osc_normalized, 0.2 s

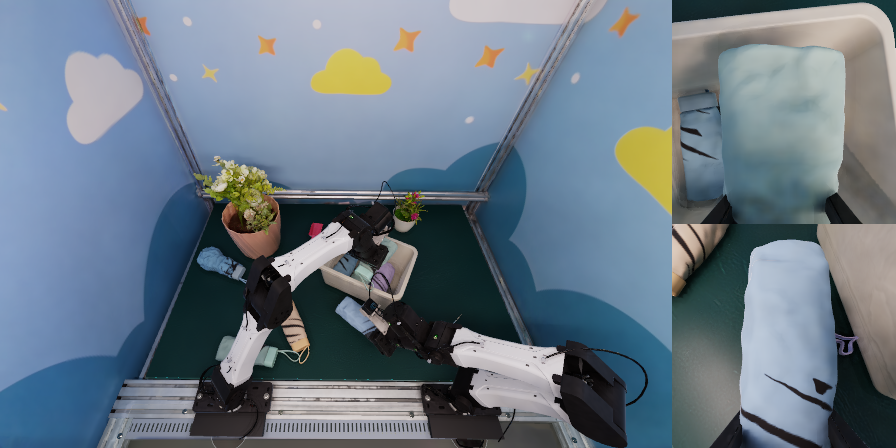R 165 -79 71, 41 48 -77, 77 -64 1, 45. L 348 -83 165, 24 -34 -91, -59 -80 14, 50. Camera -140 40 882, 66 -1 -75, 1 -100 1

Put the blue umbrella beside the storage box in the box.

[-0.002, 0.009, 0.033, 0.001, -0.001, 0.008, 1.00, -0.044, -0.071, -0.155, 0.015, 0.050, 0.024, 0.78]
